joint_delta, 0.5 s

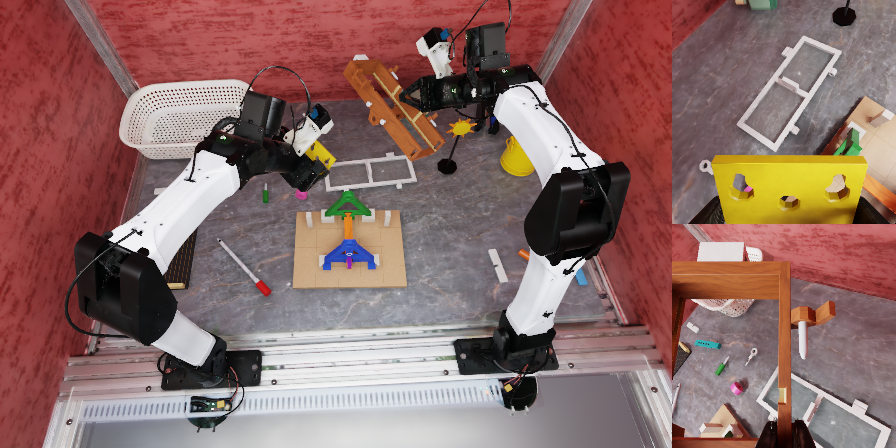R joints 8 109 104 -36 -38 2, 489 -131 260, 50 67 -54, 54 -73 -41, 7. L joints -26 90 79 -37 15 23, 368 75 211, 46 -51 -72, -80 -60 -8, 72. Camera -133 34 831, 49 0 -87, -5 -100 -2

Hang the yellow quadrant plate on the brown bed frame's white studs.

R500500500500500500493 L435554556720537499459
